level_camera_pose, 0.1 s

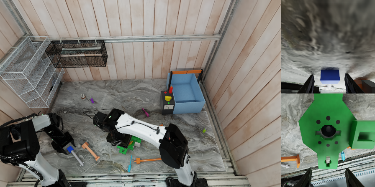R -121 761 296, 0 100 1, 94 1 -33, 59. L -438 887 313, 28 92 -27, 68 0 73, 51. Camera 903, -2 78 63, 100 3 0
R470690324500600501594501467059 L390722328528592473568500573051

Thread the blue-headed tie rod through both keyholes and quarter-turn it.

L391722328528592474568500573048
